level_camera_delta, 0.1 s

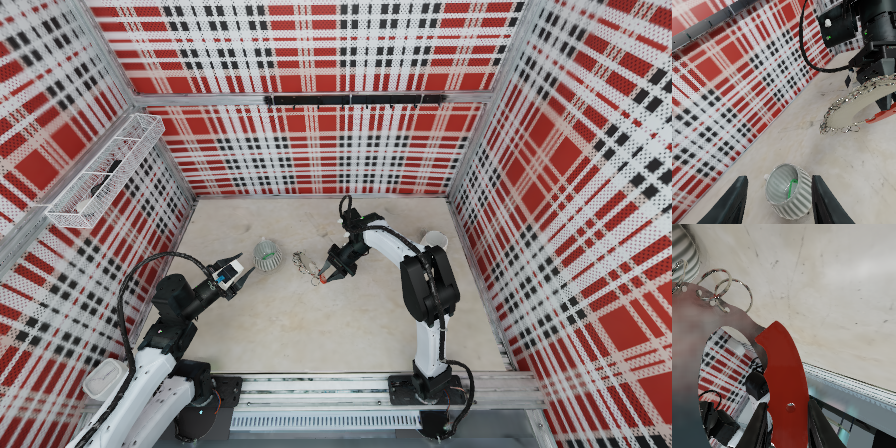R -39 751 412, -68 68 -29, 71 50 -49, 29. L -252 637 390, 60 11 79, 65 52 -56, 47. Camera 875, -1 77 64, 100 1 0

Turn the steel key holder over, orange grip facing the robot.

R487473501490503516471 L532514499511514505503
